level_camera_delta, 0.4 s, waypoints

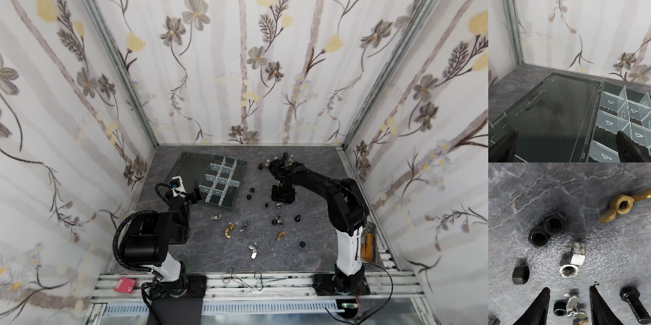R 186 856 462, 0 100 -1, 98 0 -18, 37. L -250 775 499, -11 16 98, 98 -12 13, 93. Camera 907, 1 77 63, 100 -2 0

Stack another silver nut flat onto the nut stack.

R498525502499500500499 L500500500
